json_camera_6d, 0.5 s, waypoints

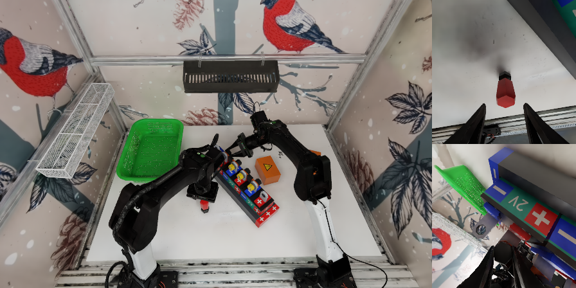R 59 38 938, -84 41 35, 47 88 10, 25. L -48 213 843, 0 64 77, 97 18 -15, 56. Camera 887, 0 -64 -77
{"right": {"position": [0.059, 0.038, 0.938], "rotation": [0.269, -0.248, 0.931, 0.468, 0.878, 0.099], "gripper": 0.025}, "left": {"position": [-0.048, 0.213, 0.843], "rotation": [0.236, -0.746, 0.622, 0.972, 0.182, -0.152], "gripper": 0.056}}

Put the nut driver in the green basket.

{"right": {"position": [0.059, 0.038, 0.938], "rotation": [0.270, -0.248, 0.930, 0.468, 0.878, 0.099], "gripper": 0.000}, "left": {"position": [-0.046, 0.238, 0.872], "rotation": [0.250, -0.752, 0.610, 0.968, 0.191, -0.160], "gripper": 0.056}}
